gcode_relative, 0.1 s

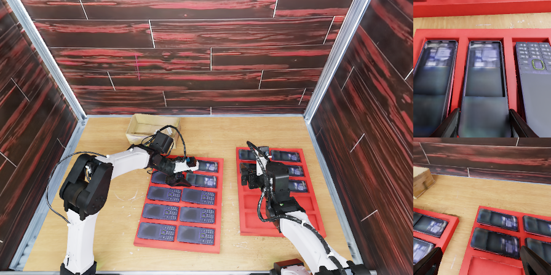R 347 -246 161, 89 16 -42, 17 -99 0, 88. L 366 0 39, -5 -70 -71, -100 8 0, 54. Camera -109 -79 879, 63 1 -77, 0 -100 -1

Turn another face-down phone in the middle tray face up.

T1 G91 G1 X0.5 Y0.1 Z1.1 A0.1 B-0.1 C-0.2 S89.0
T2 G91 G1 X-0.7 Y0.7 Z10.8 A-0.9 B-0.6 C1.0 S12.7
